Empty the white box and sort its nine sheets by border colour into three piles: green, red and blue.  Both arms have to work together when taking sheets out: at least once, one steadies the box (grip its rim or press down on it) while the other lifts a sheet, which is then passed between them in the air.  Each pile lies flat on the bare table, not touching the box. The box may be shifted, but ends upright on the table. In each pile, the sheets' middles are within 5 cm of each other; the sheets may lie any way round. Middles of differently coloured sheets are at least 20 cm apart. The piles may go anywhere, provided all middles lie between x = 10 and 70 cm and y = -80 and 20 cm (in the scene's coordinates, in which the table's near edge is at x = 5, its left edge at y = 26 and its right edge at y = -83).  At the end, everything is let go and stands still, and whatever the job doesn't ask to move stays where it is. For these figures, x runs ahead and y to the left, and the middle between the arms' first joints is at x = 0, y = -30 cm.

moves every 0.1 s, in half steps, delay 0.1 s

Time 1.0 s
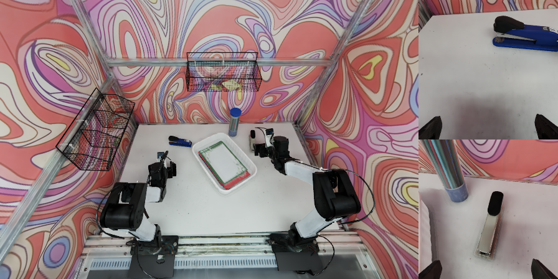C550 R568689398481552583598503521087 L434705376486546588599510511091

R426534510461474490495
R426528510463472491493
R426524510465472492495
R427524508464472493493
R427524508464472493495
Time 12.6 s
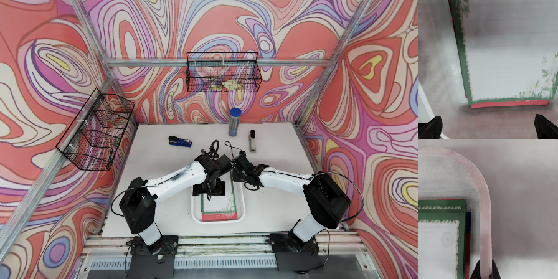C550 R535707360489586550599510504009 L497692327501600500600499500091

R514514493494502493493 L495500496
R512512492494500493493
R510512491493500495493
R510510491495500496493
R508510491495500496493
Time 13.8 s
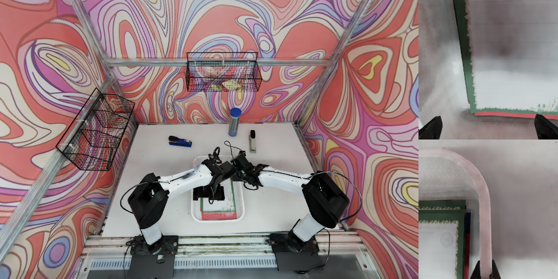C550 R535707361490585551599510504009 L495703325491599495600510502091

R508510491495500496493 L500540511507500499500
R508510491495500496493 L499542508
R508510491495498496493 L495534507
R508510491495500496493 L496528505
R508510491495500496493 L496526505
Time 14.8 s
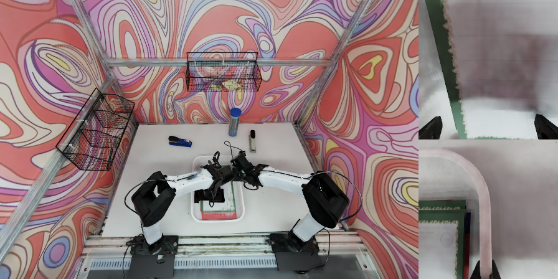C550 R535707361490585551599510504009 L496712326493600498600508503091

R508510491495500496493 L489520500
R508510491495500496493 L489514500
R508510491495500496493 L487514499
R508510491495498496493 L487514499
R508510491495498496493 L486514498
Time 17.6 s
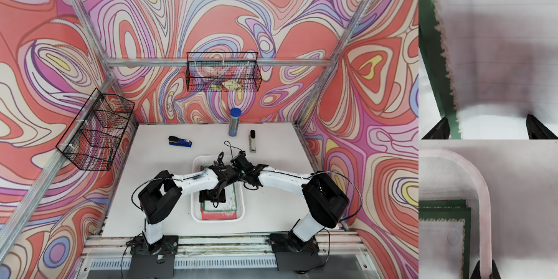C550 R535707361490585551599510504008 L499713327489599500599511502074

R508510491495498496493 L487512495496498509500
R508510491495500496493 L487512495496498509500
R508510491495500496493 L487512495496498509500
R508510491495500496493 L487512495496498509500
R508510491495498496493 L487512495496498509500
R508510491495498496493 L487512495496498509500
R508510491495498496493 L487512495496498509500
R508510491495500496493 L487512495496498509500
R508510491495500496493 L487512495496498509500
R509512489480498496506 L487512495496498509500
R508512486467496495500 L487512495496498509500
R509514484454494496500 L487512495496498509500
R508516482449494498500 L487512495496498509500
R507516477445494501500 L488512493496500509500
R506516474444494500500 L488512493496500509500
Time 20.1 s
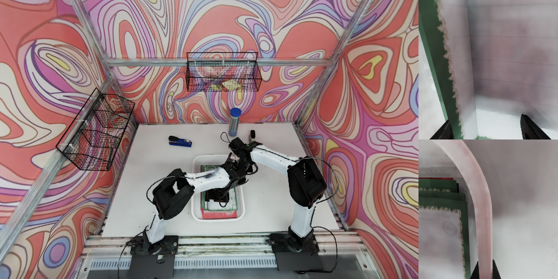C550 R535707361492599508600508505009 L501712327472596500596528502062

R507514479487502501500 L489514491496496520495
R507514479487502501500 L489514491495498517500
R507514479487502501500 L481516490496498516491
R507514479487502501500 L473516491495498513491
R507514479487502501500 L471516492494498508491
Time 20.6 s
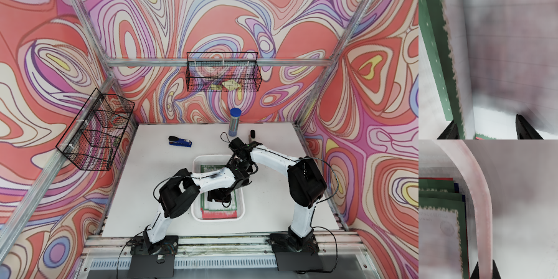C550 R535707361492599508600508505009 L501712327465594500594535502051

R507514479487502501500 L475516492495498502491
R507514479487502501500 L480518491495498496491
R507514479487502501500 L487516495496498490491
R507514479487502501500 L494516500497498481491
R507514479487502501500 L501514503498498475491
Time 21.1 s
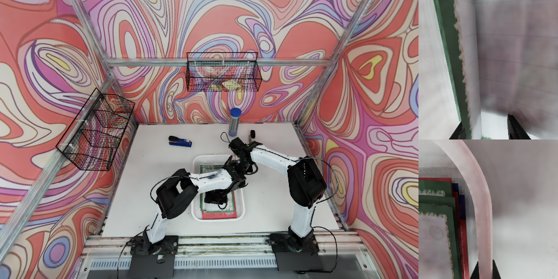C550 R535707361492599508600508505009 L496712325462592499592538502035

R507514479487502501500 L506512502498498469491
R507514479487502501500 L507510503499498467491
R507514479487502501500 L509508504498500464491
R507514479487502501500 L511506505498500462491
R507514479487502501500 L512504503499500461491
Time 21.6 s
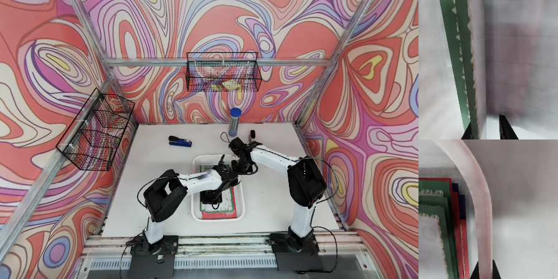C550 R535707361492599508600508505009 L493713325474597499597526503019

R507514479487502501500 L514502504500502459492
R507514479487502501500 L514498504499502461493
R507514479487502501500 L514496504500502465495
R507514479487502501500 L514470504500502474495
R507514479487502501500 L511446505500502480495
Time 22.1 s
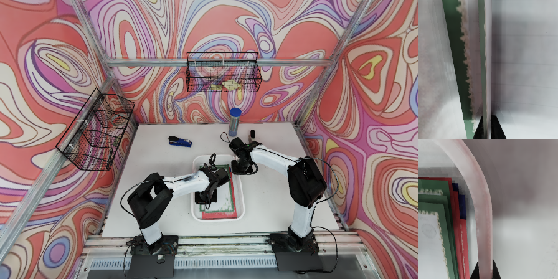C550 R535707361492599508600508505009 L491714325492600499600508504004

R507514479487502501500 L505420504502502486500
R507514479487502501500 L502396505501502487500
R507514479487502501500 L504388506504502486500
R507514479487502501500 L501386503504502486500
R507514479487502501500 L493388495503502488506
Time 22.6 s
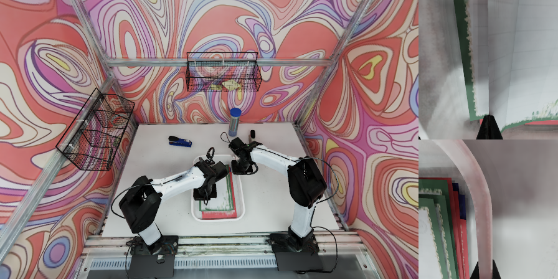C550 R535707361492599508600508505009 L492703326497600500600503504001

R507514479487502501500 L492392494503502488500
R507514479487502501500 L493388495505502487500
R507514479487502501500 L492394494505502489500
R507514479487502501500 L492404494505502489500
R507514479487502501500 L492416494504502491500
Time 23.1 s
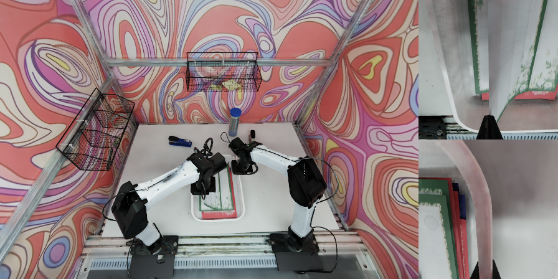C550 R535707361492599508600508505009 L491686326500600502600500503001

R507514479487502501500 L492436494502502490500
R507514479487502501500 L493442495502502490500
R507514479487502501500 L495444496505500489500
R507514479487502501500 L499442497505500487500
R507514479487502501500 L501444498505502487500
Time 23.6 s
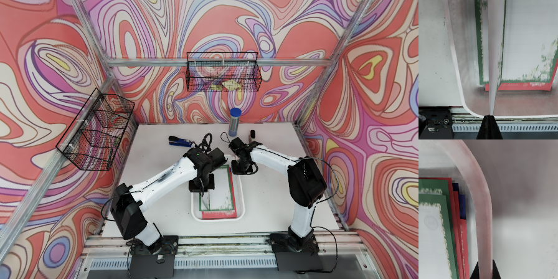C550 R535707361492599508600508505009 L490680326499600502600501503001

R507514479487502501500 L501446498505502487500
R507514479487502501500 L501448498505502487500
R507514479487502501500 L501448498505500487500
R507514479487502501500 L501450498505500487500
R507514479487502501500 L500456500505500487500
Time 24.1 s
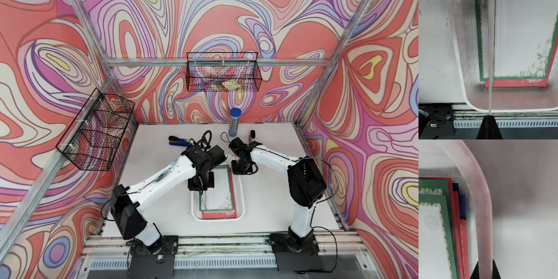C550 R535707361492599508600508505009 L490675326500600503600500503001

R507514479487502501500 L501464498505500487500
R507514479487502501500 L501468498505500487500
R507514479487502501500 L503468499505500487500
R507514479487502501500 L503468499505500487500
R507514479487502501500 L502470501505502489500
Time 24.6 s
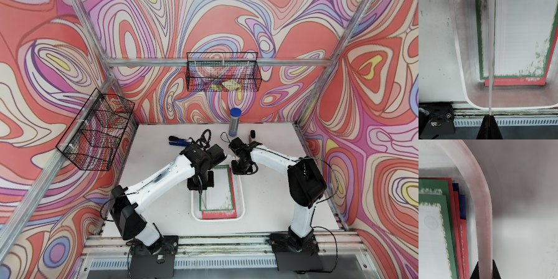C550 R535707361492599508600508505009 L489674326501600503600499503001

R507514479487502501500 L502480501503502493500
R507514479487502501500 L502492501
R507514479487502501500
R507514479487502501500
R507514479487502501500
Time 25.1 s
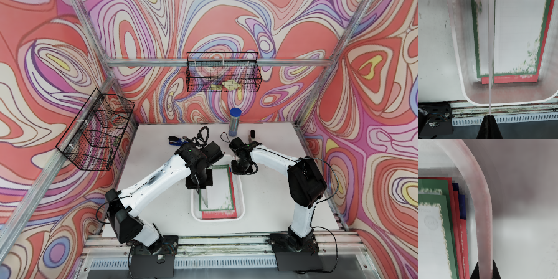C550 R535707361492599508600508505009 L489670326506600505600494502001

R507514479487502501500
R507514479487502501500
R507514479487502501500
R507506479487502501540
R507498479487502501540
R498478488492500503526
R483446508505500513500
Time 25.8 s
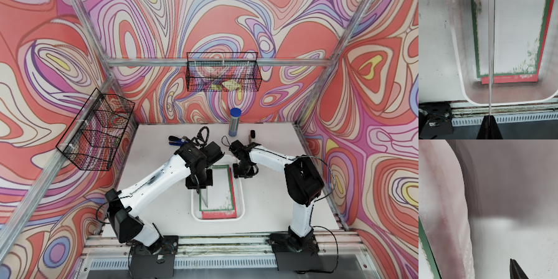C550 R539711356498600499600502504048 L489670326506600505600494502001

R477416519511500515500
R476390525514500519500
R473368528517500520500 L503500508505508504500
R475358524517502520500 L507498514508516508500
R477352519521510522500 L510496524514526513500
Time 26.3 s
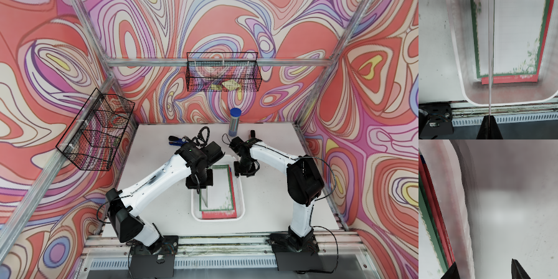C550 R540704356500600495600500503050 L490670326505600505600495501001

R478352517524518525500 L510494528518534519500
R482382512521516522500 L505496519515528515500
R481390514526526526500 L504494521516532518500
R480394516530534528500 L503494523519536521500
R479386519537544531500 L509492530523542523500
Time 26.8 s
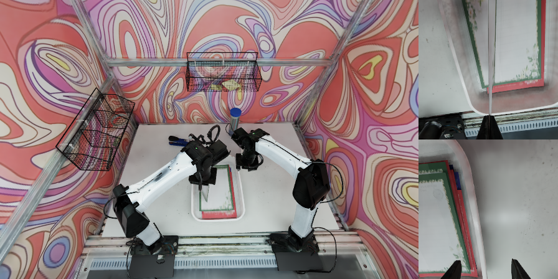C550 R540689356497600500600503493050 L492669331500599513599502485001

R478376521541548532500 L510492533524544525500
R477376523542550533500 L509490536524544525500
R475378524542550535500 L511488540527544524500
R471376527544550536500 L512488538527546524500
R472372530545550537500 L514488539527546524500
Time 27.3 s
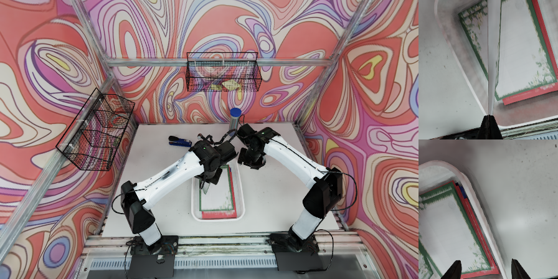C550 R541677356494599514593511466050 L494668336492596525590518461001

R473368528545550537500 L517486542527546522500
R476366527547552537500 L519486543527546522500
R476364525547552537495 L521484543527546522500
R480368522546550535495 L521486542528544521500
R483384519541538532500 L518488534523534516500
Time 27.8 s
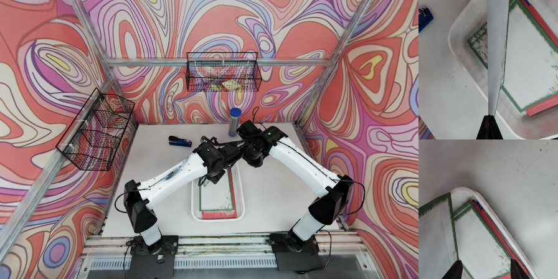C550 R539665358494595532578524442047 L496666342488591540573535442001

R489392517537534531500 L517490531520530515500
R492398514533530529500 L513494525518526514500
R488394512533526529500 L512496523516524513500
R487398510533522529500 L512500518514522513500
R488412508528516525500 L510500513511516509500
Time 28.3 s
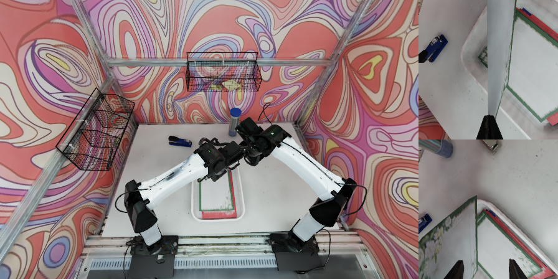C550 R539657360497590543564535431046 L498664347489586550560546434001

R489418506527514524500 L509500510512514507500
R488414508528512525500 L509500510512514507500
R486414507528512525500 L509498510512514507500
R486414507528512525500 L511494511513514505500
R486418507527510524500 L509492510512512503500
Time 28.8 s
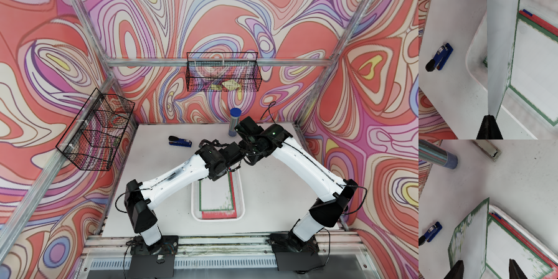C550 R539654360500588547556539427046 L499665349489584554551551431001

R486426507525506524500 L507494505510508502500
R486432507523504523500 L506494502508506501500
R486436507521500522500 L504494502507504499500
R484436506519498521500 L503494499507502499500
R484436506520498519500 L503494499507502499500
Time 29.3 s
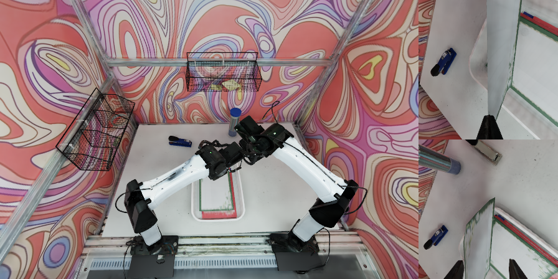C550 R540651360501587550552542426046 L500665350489582556547553430001

R485440505520498519500 L501492498
R490456502515498515500 L500490500
R495474502509500510500 L499492502
R497492503 L500496500
R496504505
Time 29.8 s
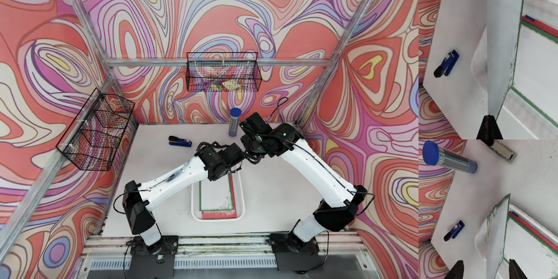C550 R538643360493581558549553431046 L500664350491581558547555431001

R497508503
R497508501
R497508501
R497508501
R497508501
R497508501
R500506500
R500504500
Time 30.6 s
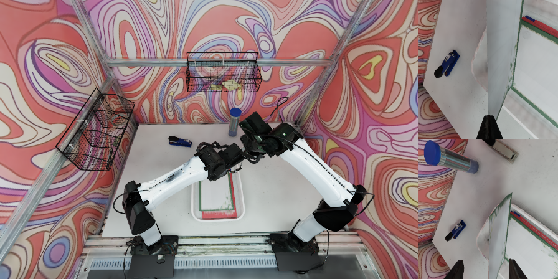C550 R538643361493581558548553431046 L500664350491581558547555431001

hold
hold
R500522511 L500502500498500499490
R499544523
R495560533
R496560540
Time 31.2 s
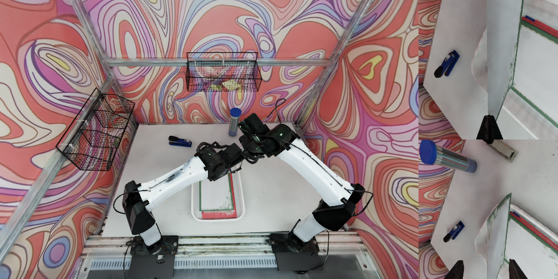C550 R538648362493582556548552430046 L500664350491581558547555431001

R493532532504496502487
R491516522504494502487
R493508512503494499461
R497508507501494498467
R500510504501496498487
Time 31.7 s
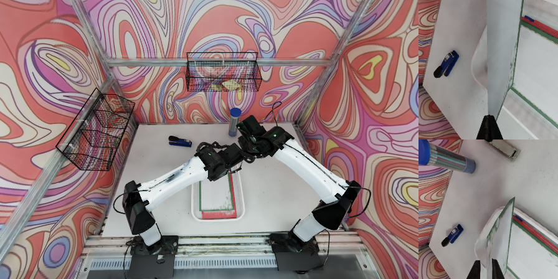C550 R537652366493582557548553430007 L500664350491581558547555431001

R500508504
R500508504
R503504503
R506502502 L504498502
R508500501 L506498500
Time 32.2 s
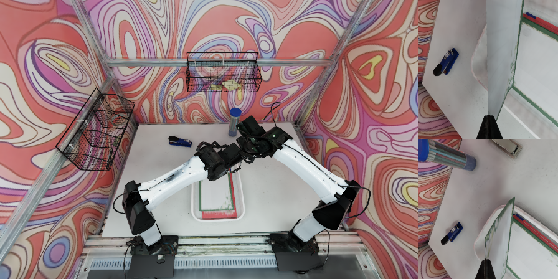C550 R536654367491582556548553430001 L499664350489581558547555431001

R508500501 L507496499501502498530
R509500499 L508494497501502498530
R505498498 L495474476503500499540
R499492497 L479456458502498501521
R497492497 L472456462502496501511
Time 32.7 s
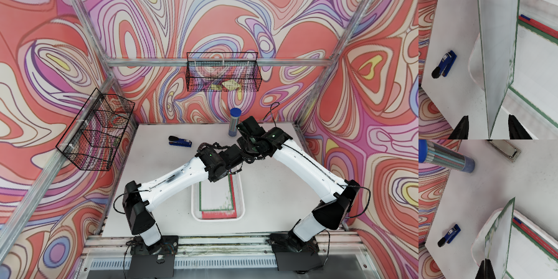C550 R537655367493582556550552431001 L501664348491582557545554429044

R513494499497504501500 L469472472500484496500
R530498500495506502500 L471498481494474493500
R551502502492508503500 L475524481488464493507
R566504502488508503500 L479538478483458489507
R571508497485506505500 L480550474479452487507
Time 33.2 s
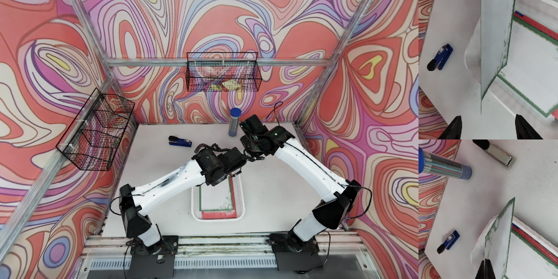C550 R543655369496583556547551428001 L499661342492584554553550431054

R569510492484502506500 L481560473477450488500
R565514490482500507500 L479566472474448489506
R563516490482500507500 L478568471473446491500
R560514491482500507500 L477566473474446489505
R561516489482500507500 L475564472474444489500
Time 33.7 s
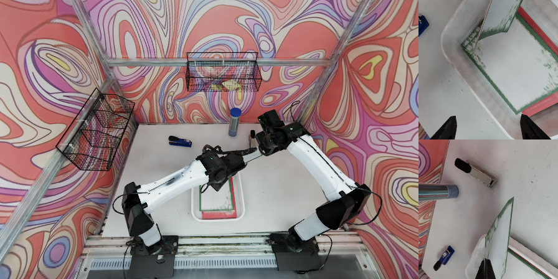C550 R559657372500587549541545420001 L499670337490591541574534442063

R559514488482500507500 L478564471472446488506
R559516488482500507500 L481562473474446489500
R559516490482500507500 L483562473475446487506
R559516494482500507500 L484562471475446487500
R558516496482500507500 L486560472475446487505
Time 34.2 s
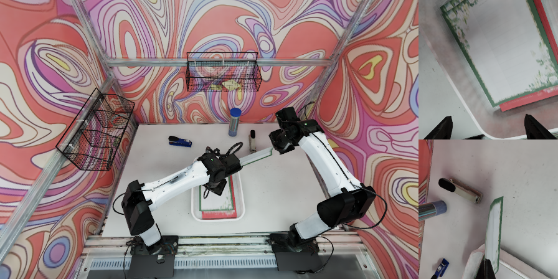C550 R575660372501591541535538414001 L497680332490597523590518461072

R556518502482500507500 L488556473475446487500
R555520504483498508500 L488552473476446485505
R552524505485498509500 L486552472476446485500
R552528505489496511500 L487544475479452487515
R549530508493494512500 L490534478481456488513
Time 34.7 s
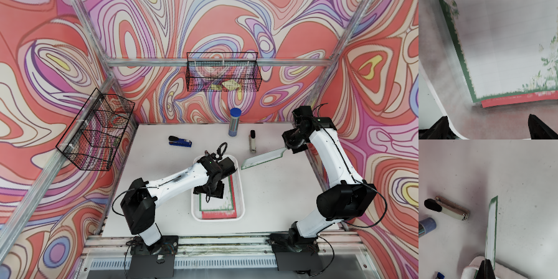C550 R591663373502594533529531409001 L496692326495600505599506486081

R548534509495494513500 L492516488489468491507
R549540512495494513500 L490506493493478495500
R548546514494494515500 L488500497497486501500
R548546514496494514500 L484498497498490504500
R548546516496494514500 L480500496498490506500
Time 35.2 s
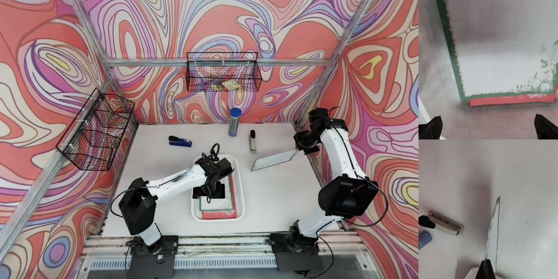C550 R605668374500595530526529408001 L497695325501600500600499499091

R548544516498494514500 L480500496498492506500
R549544518498494514500 L480500496498492506500
R549542518498494514500 L484500497498496506500
R538546523501494513500 L488500497
R527546529502494512500 L493502497
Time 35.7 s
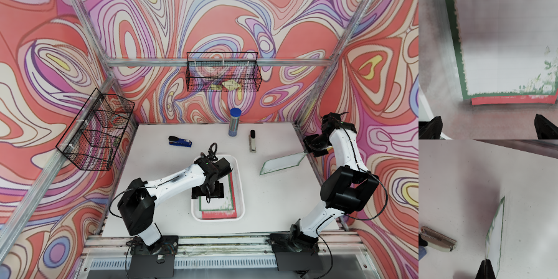C550 R619677375497596526524526407001 L496695324500600499600500503091

R504550541504492510500 L494502498
R490556550504494510500
R479558554502496510500
R478554552501498507500
R473546547501498507500
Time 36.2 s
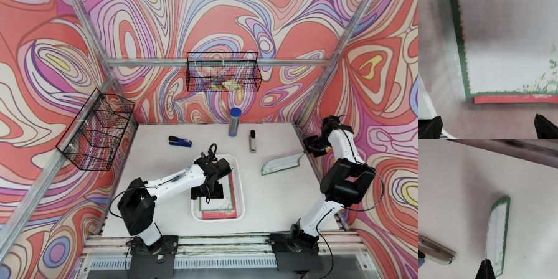C550 R622685381494596527526527407001 L495695324499600498600501503091

R479530535503500508500
R483524530501502507500
R486522527501502507500
R482526527499502508500
R482524527501502507500
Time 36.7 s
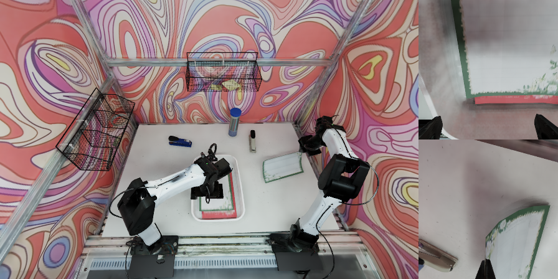C550 R620691386494596527527528408001 L495695324499600499600502503091

R484518528501502507500
R486512529502502505500
R486516527501502507500
R485514524501502507500
R488510519501502507500
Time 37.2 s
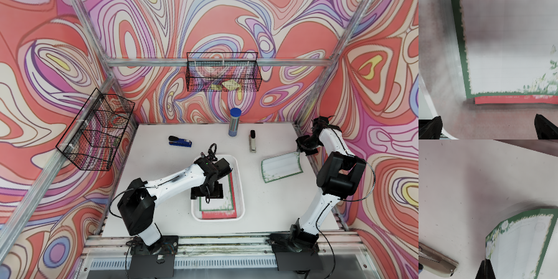C550 R620694388493596527527528408001 L495695324499600499600501503091

R487504516502502505500
R487502514502502505500
R487502514501502507500
R488502512501502507500
R489502511500502506500
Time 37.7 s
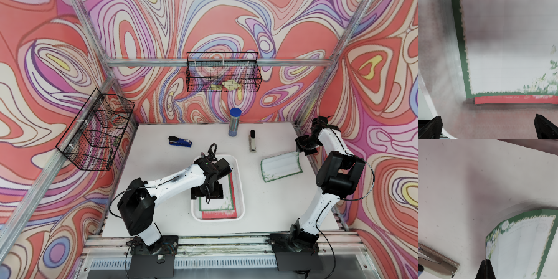C550 R619694390493596527526528408001 L495695324499600499600502503091

R489504506
R490502502
R494502498
R497500497
hold
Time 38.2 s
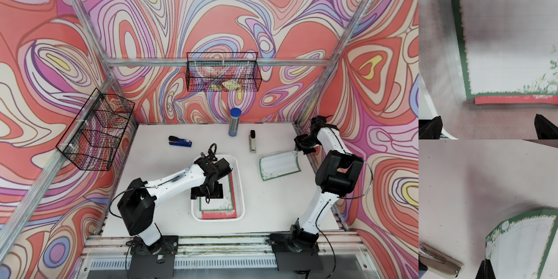C550 R618694391492596528525529408001 L495695324499600499600501503091

hold
hold
hold
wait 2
R498520514 L494520515501498509500
R495542528 L486542527499496517500
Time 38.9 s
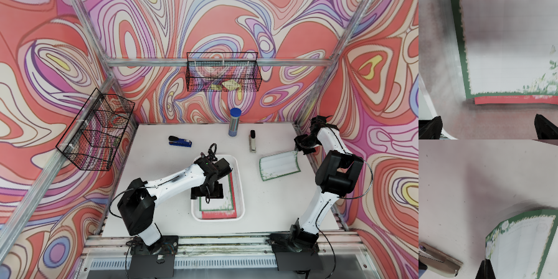C550 R618695391491596527525528407001 L495695324499600499600501503091

R492560540 L487566525499496517500
R489564547 L490582519498498514500
R493540536505500498500 L495562511499498508500
R496530535508500497500 L500550511
R499524534510502498500 L505542513
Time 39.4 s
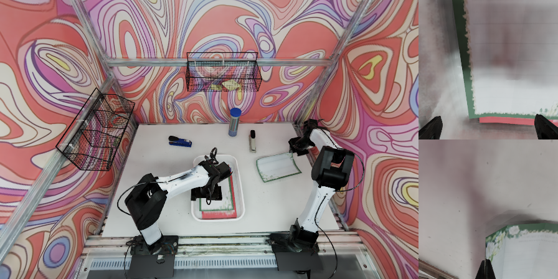C550 R616706396489597524525526407001 L493705326492600498600508504091

R498532532508502497500 L501544509
R496530524 L500538506
R496526520 L498532506
R497522516 L498528506
R500522515 L496528505
